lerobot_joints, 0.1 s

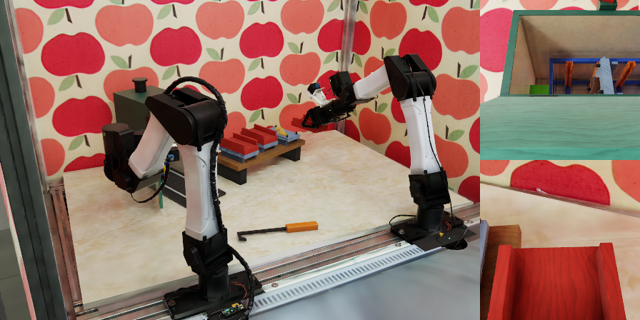R joints -5 114 81 -4 -17 -13, 554 -299 129, 78 23 -58, 28 -96 0, 64. L joints 24 91 37 55 58 90, 405 330 210, 83 -55 0, -1 -1 -100, 50. Camera -699 577 632, 83 -40 -40, -43 -90 0
{"right_j1.pos": -4.8, "right_j2.pos": 114.0, "right_j3.pos": 80.9, "right_j4.pos": -4.3, "right_j5.pos": -17.4, "right_j6.pos": -12.6, "right_grip.pos": 69, "left_j1.pos": 24.5, "left_j2.pos": 91.4, "left_j3.pos": 36.6, "left_j4.pos": 54.8, "left_j5.pos": 57.9, "left_j6.pos": 89.7, "left_grip.pos": 54}

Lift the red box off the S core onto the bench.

{"right_j1.pos": -6.7, "right_j2.pos": 113.6, "right_j3.pos": 76.9, "right_j4.pos": 0.3, "right_j5.pos": -20.7, "right_j6.pos": -14.7, "right_grip.pos": 56, "left_j1.pos": 24.5, "left_j2.pos": 91.4, "left_j3.pos": 36.6, "left_j4.pos": 54.8, "left_j5.pos": 57.9, "left_j6.pos": 89.7, "left_grip.pos": 50}
